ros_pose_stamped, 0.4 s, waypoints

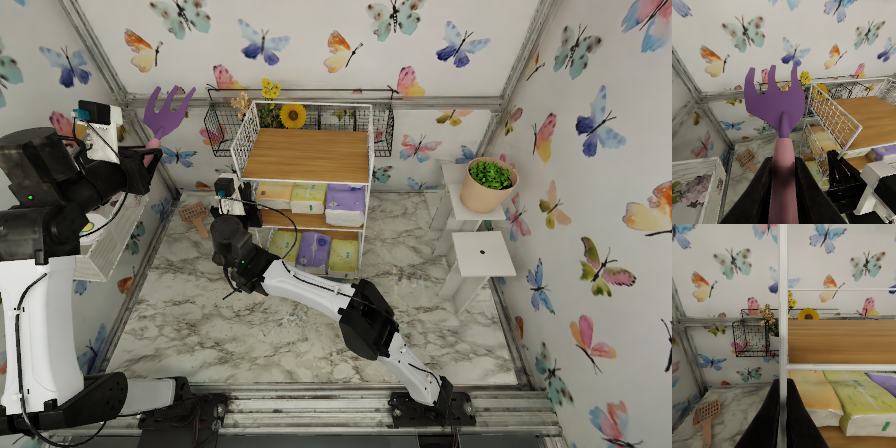R 408 146 373, 99 -5 12, -5 -100 -1, 4. L 356 287 516, 94 -23 -25, -24 -97 0, 21. Camera -115 -61 889, 62 -1 -78, -1 -100 1
right_pose: {position: {x: 0.4076, y: 0.1464, z: 0.3734}, orientation: {x: 0.663, y: -0.018, z: 0.748, w: 0.016}}
right_gripper: {position: 0.0043}
left_pose: {position: {x: 0.3561, y: 0.2868, z: 0.5161}, orientation: {x: 0.785, y: -0.093, z: 0.608, w: 0.075}}
left_gripper: {position: 0.0206}

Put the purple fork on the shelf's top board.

right_pose: {position: {x: 0.4087, y: 0.1442, z: 0.3692}, orientation: {x: 0.666, y: -0.022, z: 0.745, w: 0.026}}
right_gripper: {position: 0.0518}
left_pose: {position: {x: 0.3571, y: 0.2874, z: 0.5139}, orientation: {x: 0.788, y: -0.092, z: 0.604, w: 0.074}}
left_gripper: {position: 0.0000}
